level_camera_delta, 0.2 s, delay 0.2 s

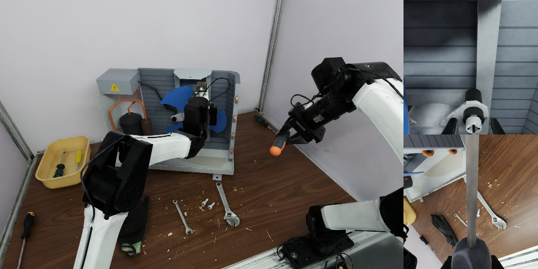R 232 380 500, -48 83 29, 69 56 -46, 24. L 6 391 715, 10 1 100, 100 1 -10, 29. Camera 657, 0 59 80, 100 0 0

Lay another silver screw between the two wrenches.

R500500500500500500476 L500498499501500500478
